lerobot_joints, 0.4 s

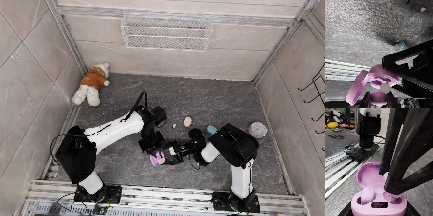R joints 41 119 30 72 -69 -24, 163 33 75, -34 93 -10, 92 35 15, 59. L joints -42 96 72 -68 26 -70, 165 55 119, -32 -31 -89, 50 -86 12, 19. Camera -84 40 869, 55 1 -83, 5 -100 3
{"right_j1.pos": 40.6, "right_j2.pos": 118.6, "right_j3.pos": 29.9, "right_j4.pos": 71.7, "right_j5.pos": -69.4, "right_j6.pos": -24.4, "right_grip.pos": 63, "left_j1.pos": -41.8, "left_j2.pos": 96.1, "left_j3.pos": 72.2, "left_j4.pos": -67.8, "left_j5.pos": 26.2, "left_j6.pos": -70.4, "left_grip.pos": 21}

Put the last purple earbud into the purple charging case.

{"right_j1.pos": 40.6, "right_j2.pos": 118.6, "right_j3.pos": 29.9, "right_j4.pos": 71.7, "right_j5.pos": -69.4, "right_j6.pos": -24.4, "right_grip.pos": 52, "left_j1.pos": -42.0, "left_j2.pos": 96.6, "left_j3.pos": 69.5, "left_j4.pos": -63.6, "left_j5.pos": 26.2, "left_j6.pos": -70.2, "left_grip.pos": 17}
